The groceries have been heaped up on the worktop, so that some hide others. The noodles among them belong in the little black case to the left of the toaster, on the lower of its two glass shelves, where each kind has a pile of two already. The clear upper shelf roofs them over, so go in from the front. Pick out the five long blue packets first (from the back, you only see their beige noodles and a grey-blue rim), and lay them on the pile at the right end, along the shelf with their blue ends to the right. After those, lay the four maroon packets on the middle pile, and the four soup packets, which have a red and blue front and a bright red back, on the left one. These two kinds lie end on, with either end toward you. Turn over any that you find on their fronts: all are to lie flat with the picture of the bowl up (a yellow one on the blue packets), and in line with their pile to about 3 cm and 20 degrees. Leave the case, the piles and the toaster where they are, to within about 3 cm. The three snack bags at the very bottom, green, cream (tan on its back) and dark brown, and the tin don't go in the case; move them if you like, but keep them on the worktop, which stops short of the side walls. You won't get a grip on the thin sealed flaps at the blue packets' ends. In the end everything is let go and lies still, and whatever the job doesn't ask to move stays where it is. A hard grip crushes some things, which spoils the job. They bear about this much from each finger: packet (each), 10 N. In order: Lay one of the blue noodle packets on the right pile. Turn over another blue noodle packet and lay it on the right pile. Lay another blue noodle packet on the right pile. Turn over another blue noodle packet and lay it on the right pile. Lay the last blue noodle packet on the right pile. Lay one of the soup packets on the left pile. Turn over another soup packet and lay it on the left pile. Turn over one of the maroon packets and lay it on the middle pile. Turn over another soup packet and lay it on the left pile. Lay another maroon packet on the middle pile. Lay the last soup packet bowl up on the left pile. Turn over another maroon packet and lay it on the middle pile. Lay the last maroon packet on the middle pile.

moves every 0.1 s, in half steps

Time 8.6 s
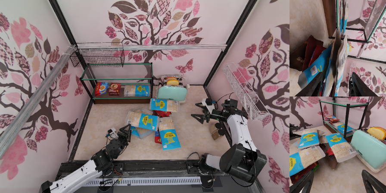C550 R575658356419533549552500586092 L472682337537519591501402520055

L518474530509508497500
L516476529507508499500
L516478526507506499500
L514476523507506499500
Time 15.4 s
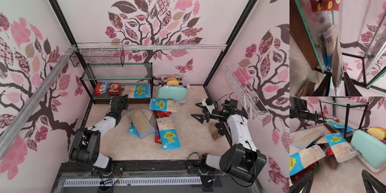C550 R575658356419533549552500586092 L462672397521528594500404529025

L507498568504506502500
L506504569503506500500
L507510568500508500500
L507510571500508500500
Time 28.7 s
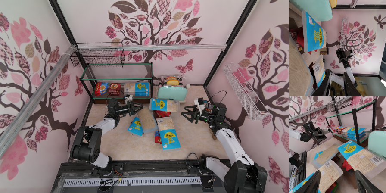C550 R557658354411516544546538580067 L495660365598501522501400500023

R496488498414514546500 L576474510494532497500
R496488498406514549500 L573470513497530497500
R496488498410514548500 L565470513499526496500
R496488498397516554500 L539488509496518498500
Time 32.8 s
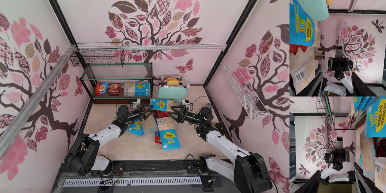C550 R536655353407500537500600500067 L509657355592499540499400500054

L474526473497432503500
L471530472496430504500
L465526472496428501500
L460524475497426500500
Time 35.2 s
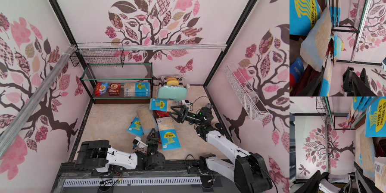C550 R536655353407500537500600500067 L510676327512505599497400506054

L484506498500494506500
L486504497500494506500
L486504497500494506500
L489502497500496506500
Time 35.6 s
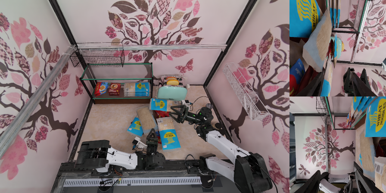C550 R536655353407500537500600500067 L509676327510505599498400505054

L492502497
L493502498
L496500498
hold
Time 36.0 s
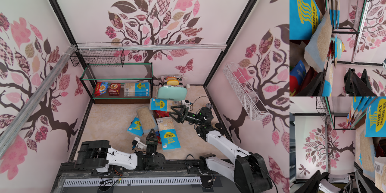C550 R536655353407500537500600500067 L509676327510505599500400505054

hold
L498520507499500496500
L500540517499500493500
L498554521499500493500
L502558523497500497500
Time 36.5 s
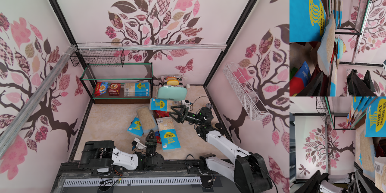C550 R536655353407500537500600500067 L508682328509504600498400505054

L504542524
L505530523497500494500
L502522526
L501516527499504499500
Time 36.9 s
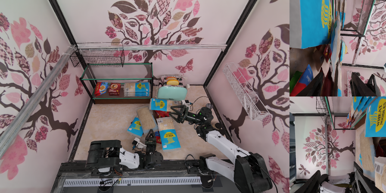C550 R536655353407500537500600500067 L507686331507505600495400505054

L498510530
L498508532
L498506535500506503500
L498506535500506503500
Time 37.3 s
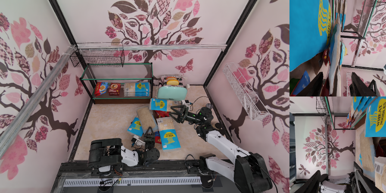C550 R536655353407500537500600500067 L505686336507504600494400505054

L499508531500506506500
L504508521500506506500
L504508518500506506500
L501510518500504508500
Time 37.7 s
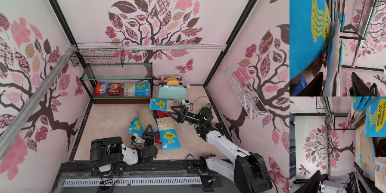C550 R536655353407500537500600500067 L505685338507504600494400505054

L497512523500502508500
L495514524498502510500
L495514521498502510500
L498512516500502508500
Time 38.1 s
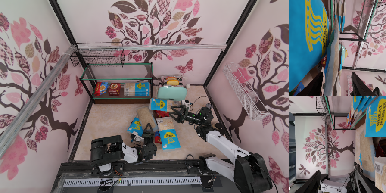C550 R536655353407500537500600500067 L503685341506504600496400504054

L501512510498504507500
L504512507498504507500
L504512507498504507500
L501512507500504506500
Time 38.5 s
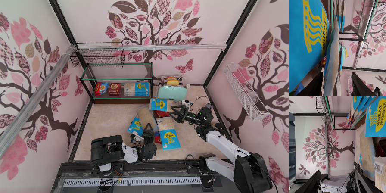C550 R536655353407500537500600500067 L504685341506504600497400504054

L501512507500504506500
L503510506
L503504503
hold
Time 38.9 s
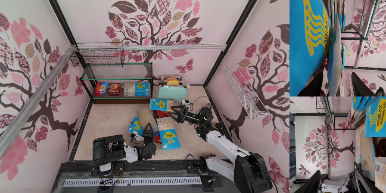C550 R536655353407500537500600500067 L504687342508505600500400505054

hold
hold
hold
hold
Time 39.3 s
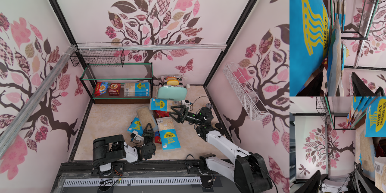C550 R536655353407500537500600500067 L504687342508504600499400505054

R482496525500508500500 L500500500500500500467
R468492550501514501500 L500498500500500500467
R459484567504518502500 L499496501500502500483
R452468574510520504500 L500496500
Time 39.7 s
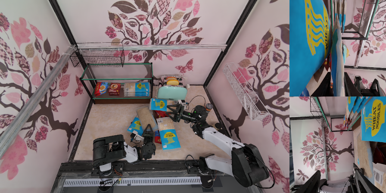C550 R531659358408504540502600494067 L504687342508505600500400505024

R445460572513520505500 L500496500
R451462558513516505500 L501492499
R444470543510512504500 L501490499
R434474530507508504500 L501490499
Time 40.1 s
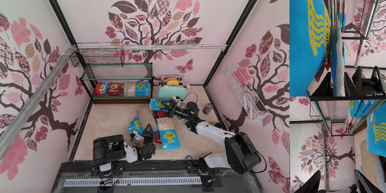C550 R521659366410504544502600495067 L504687342508505600501400505024

R446474521507506504500 L501490499
R471472516508506506500 L496468496500498503500
R495470515508508506500 L492444491498496507500
R500468514508506506500 L474430478500492511500
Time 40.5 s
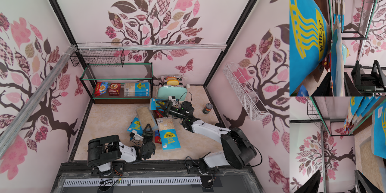C550 R516659366411504545503600495067 L502683342508506600503400505024

R500470511508504506500 L461428465501488513500
R498470510508502506500 L447438456501486518500
R500474508507502504500 L457458464500486517500
R500484506 L457454464500494506500
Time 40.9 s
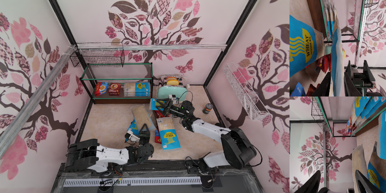C550 R516656368411501546501600499067 L496674336505506600509401506024

R500494503 L461446460500504494500
L467446462502506487500
L490454484505512479500
L517472506505518476500
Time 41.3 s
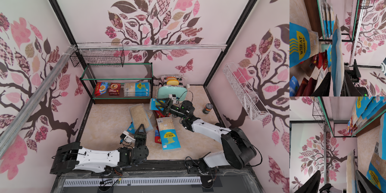C550 R516655368411501546500600499067 L493666332511505599501400505024

L538478525506532483500
L547464538510544485500
L537452553510550493500
L530446554510552499500
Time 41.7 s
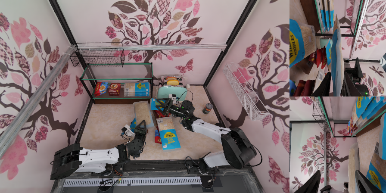C550 R516655368411501546500600499067 L495666341526504597500400504024

L526438547511550500500
L526446530510542502500
L528454518508534500500
L524450513507528496500
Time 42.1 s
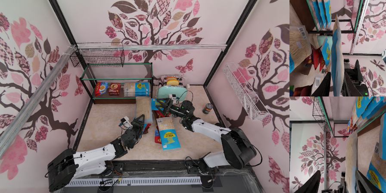C550 R516655368411501546500600499067 L495665348539506592505400504024

L517440512510520490500
L511434512512516486500
L510434510512512486500
L507432510512510486500
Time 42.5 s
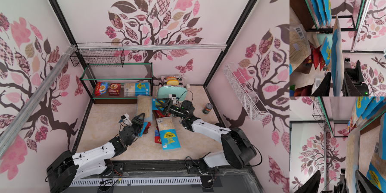C550 R516655368411501546500600499067 L494664350544507590506400505024

L507430510513508485500
L505428511513508485500
L505432509513506485500
L507434504514506486500
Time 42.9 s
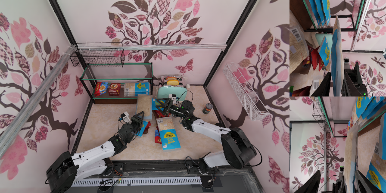C550 R516655368411501546500600499067 L494663352546507589505400505024

L508438500514504486500
L507438499513504488500
L504438502513502485500
L504438502513502485500
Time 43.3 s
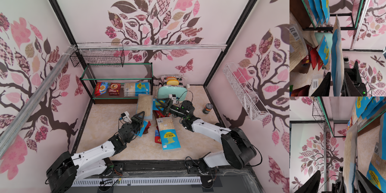C550 R516656368411501546500600499067 L495661352547506588505400504024

L503442500512500486500
L501456499510500490500
L500472500507500493500
L500490500
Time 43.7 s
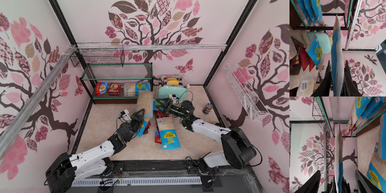C550 R516656368411501546500600499067 L495655352548499588500400499024

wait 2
L500506500
L500506500
L500506500
L500506500
L500506500
L500506500
L500506500
L500506500
R483502502497504500500 L500506500
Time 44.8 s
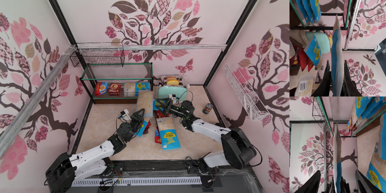C550 R516656368411501546500600499067 L495654352548498588499400498024

R469502505496506498500 L500506500
R463502508496508498500 L500506500
R467502506497506500500 L500506500
R476502507499506499500 L500506500
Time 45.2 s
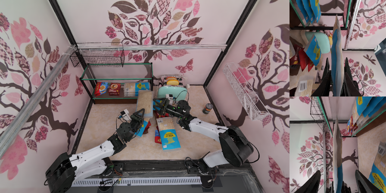C550 R510656368412502547501600498067 L495654352548498588499400498024

R480500505 L500506500
R480496502500502500500 L500506500
R482496501 L500506500
R482500501 L500506500
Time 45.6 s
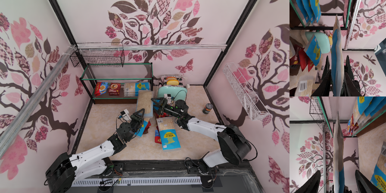C550 R507655368412502547501600498067 L495654352548498588499400499024

R480500500501500501500 L500504500
R486500500 L500504500
R492498500 L500504500
R497494500 L500504500
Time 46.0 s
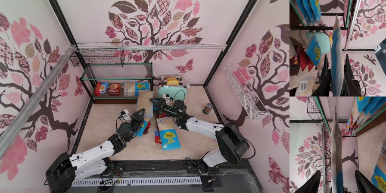C550 R505656368412503547502600497067 L495655352548499588499400499024

R497490500
R497490500
R497490500
R497492500
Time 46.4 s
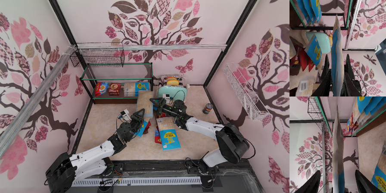C550 R505656368412502547501600498067 L495655352548499588499400499024

R497494500
R500496500
hold
hold
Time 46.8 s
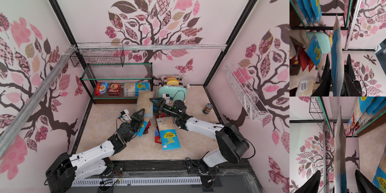C550 R505655368412501547500600499067 L495655352548499588499400499024

hold
hold
R500502500500500500460
R500502500500500500460
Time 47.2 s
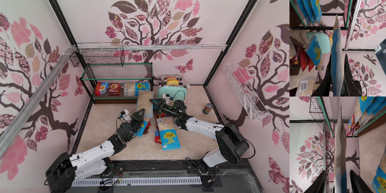C550 R505655368412501547500600498038 L495655352548498588499400499024

R500502500500500500475
R500498500500500500494 L500504500
L500506500
L500504500
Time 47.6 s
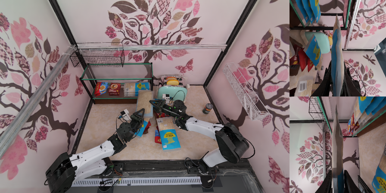C550 R505655369412502547501600498024 L495654352548498588499400498024

L500504500
L500504500
L500504500
L500504500
L500504500
L500504500
L500504500
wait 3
R501496499
R501496499
R501496499
R501496499
R500496500
R500498500 L500500500500500500513
R500500500500500500500 L500502500500502500513
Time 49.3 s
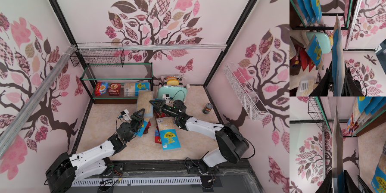C550 R505656369412502547501600498024 L495655352548499588500400499032

L482508478498498504508
L464514457497496506500
L446522438494492508500
L457524450494492508500
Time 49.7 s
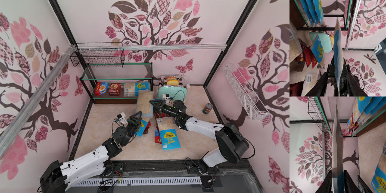C550 R505656369412502547501600497024 L490655345547499588500400499036

R501502510499502499500 L457522452490498513500
R501504521500506497500 L453518451487504515500
R501506530499508496500 L448514439485512519500
R492504535503516494500 L446496435488514514500
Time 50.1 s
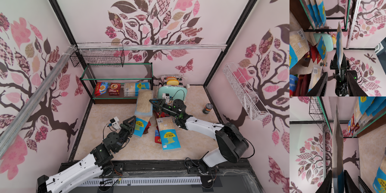C550 R505654370412502548501600498024 L482655338548503588503400501036

R484506535504524493500 L449488438487516512500
R481506538507532490500 L452484441487516512500
R484508527506526492500 L467494460488512511500
R480506522507526490500 L471486456490514507500
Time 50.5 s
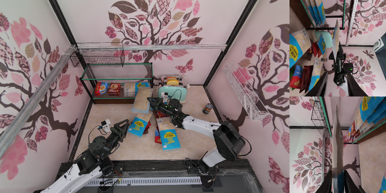C550 R501653373419502558503600501024 L473649328553506584505400504036

R473506521507526490500 L476476451491518503500
R460502516509528489500 L464452443496520496500
R449498510510524490500 L482438435500534489500
R446496507511522492500 L509442425500548489500
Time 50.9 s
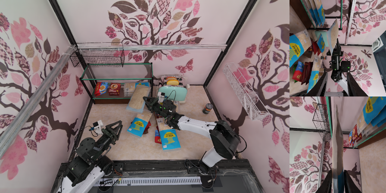C550 R493651373425501566506600505024 L464642324554506584503400505036

R466502511538518464500 L514460454502538493500
R486510514562514438500 L510468476506524497500
R503514514561510439500 L513474488507520499500
R504514513574508424500 L539478468504536499500
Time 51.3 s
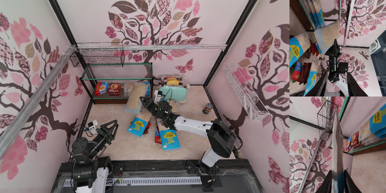C550 R490650373428501569528592528024 L461640323555505583501400506036

R501514510587506411500 L552476450504544499500
R500514508601506398500 L541468447506540494500
R500514508609504391500 L529464450504538490500
R498514507610504386500 L496474484506514497500
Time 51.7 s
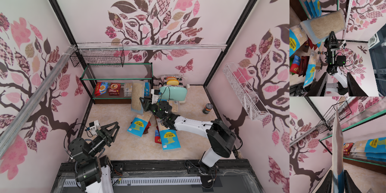C550 R490650373429501570561549562024 L462637319560503580499400505036

R498514507610504386500 L486486505504502504500
R498514507582504416500 L499494501506508506500
R498514507582504416500 L497490523508494511500
R498514507588504410500 L489482546512480516500
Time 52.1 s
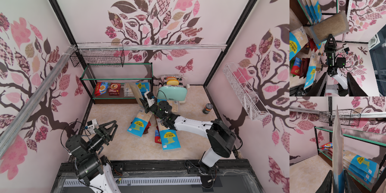C550 R490650373429501571570488570024 L462637320563505578502400504036

R498514507601504398500 L506488530507494510500
R498514507607504392500 L505494517503498500500
R498514507603502396500 L506504541500490497500
R498514507597502402500 L530512557
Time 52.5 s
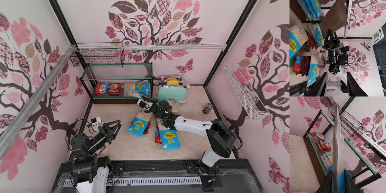C550 R490651373429501571548427549024 L467638321569507572506400504036

R497514506582502416500 L538512566
R496514504585502413500 L531510573503488497500
R496514504591502407500 L532510569504490496500
R497514506572502425500 L529498544506496494500
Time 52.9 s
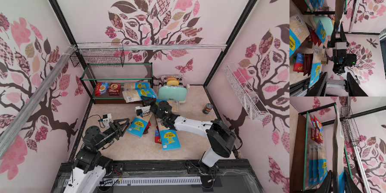C550 R490651373429500571511401512024 L476645328573512567509401509036

R487524518544516444500 L515486527507496493500
R478534532521530464500 L500472517510492493500
R461554540499540473500 L497472511510494493500
R457568539488542479500 L497476508507496493500
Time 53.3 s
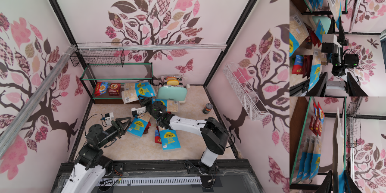C550 R484654377438503578493400499024 L477645330572511568508401508036

R470566535483538483500 L498478507507496493500
R484568532478532488500 L500482506506498494500
R492564530475528494500 L500490503
R492558527475522499500 L500496503
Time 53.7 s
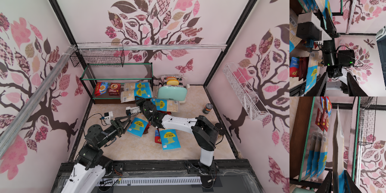C550 R480660381450513586488401508024 L477642331571507570506400504036

R488556520476518501500
R491550511480512500500 L501504501
R491546508480510502500 L501506501
R491542508482510504500 L500506500
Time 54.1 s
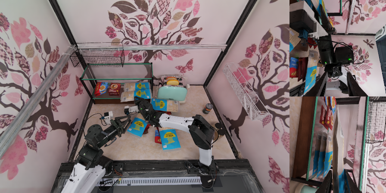C550 R479664383455520587490402517024 L477642331571507570505400504036

R488540511481510507500 L500504500
R487540510484510507500 L500504500
R487542510483510505500 L501504499
R489540508483510505500 L501504499
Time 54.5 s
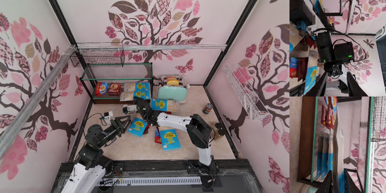C550 R477666384457523587493403522024 L477642331571507570505400504036

R491534505487508504500 L501504499
R497530503491506503500 L500504500
R499528501493504501500 L500504500
R499526501494504500500
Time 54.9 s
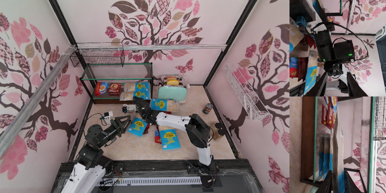C550 R476667385459525588496403525024 L477642331571507570505400504036

R499526501494504500500
R499526501
R497522500
R497514500
